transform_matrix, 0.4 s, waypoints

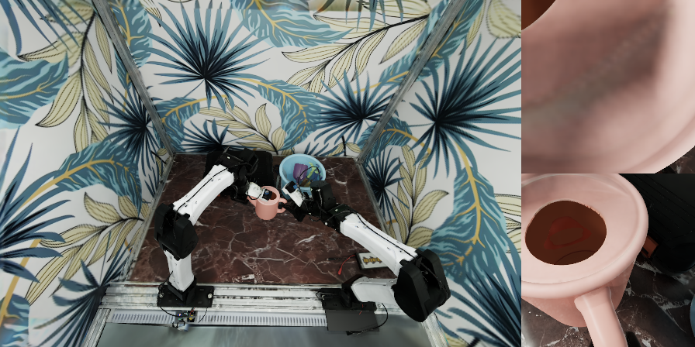R 307 -69 179, 43 68 -59, 84 -55 -3, 15. L 334 89 187, 12 -19 -97, -93 33 -18, 58. Camera -97 47 886, 62 -1 -78, 1 -100 3
right matrix: 0.347 0.835 0.427 0.307 0.484 -0.549 0.682 -0.069 0.804 -0.030 -0.594 0.179; gripper: 0.015
left matrix: -0.354 -0.928 0.119 0.334 -0.925 0.328 -0.191 0.089 0.138 -0.178 -0.974 0.187; gripper: 0.058

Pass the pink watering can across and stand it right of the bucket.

right matrix: 0.335 0.842 0.423 0.305 0.487 -0.539 0.687 -0.070 0.807 -0.025 -0.590 0.180; gripper: 0.000
left matrix: -0.352 -0.928 0.120 0.326 -0.926 0.326 -0.192 0.100 0.139 -0.178 -0.974 0.247
